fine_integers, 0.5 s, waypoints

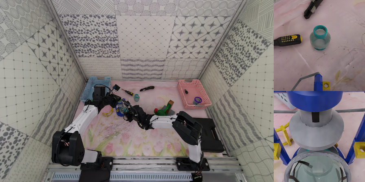R 333 133 94, 61 62 -49, 71 -70 0, 46. L 378 184 198, 59 -57 -58, -69 -72 0, 6. Camera -112 59 886, 63 0 -77, 1 -100 1
33271,13277,9351,-22328,-9375,-13000,4565,37850,18358,19782,23381,-9422,12154,588

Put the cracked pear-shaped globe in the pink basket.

33203,13400,8987,-22377,-9525,-12932,2528,37839,18257,19035,23326,-9445,12247,0
